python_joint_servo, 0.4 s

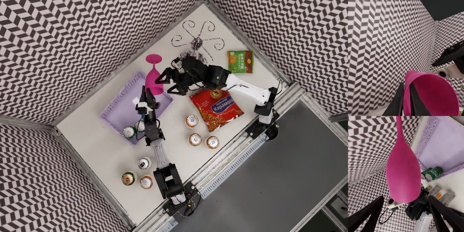R joints 27 112 122 -43 -27 92, 443 13 332, 46 74 -49, -52 -23 -83, 88. L joints -21 110 64 71 13 -16, 492 76 317, 75 -53 40, -63 -76 16, 11. Camera 210 164 1382, 10 -9 -99, -66 -75 0
right.servo_j([0.480, 1.953, 2.126, -0.742, -0.468, 1.612])
right.gripper.move(0.088)
left.servo_j([-0.364, 1.925, 1.112, 1.244, 0.230, -0.278])
left.gripper.move(0.011)

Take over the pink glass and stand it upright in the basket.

right.servo_j([0.401, 1.775, 1.982, -0.851, -0.561, 1.464])
left.servo_j([-0.324, 1.833, 1.090, 1.069, 0.230, -0.260])
left.gripper.move(0.006)
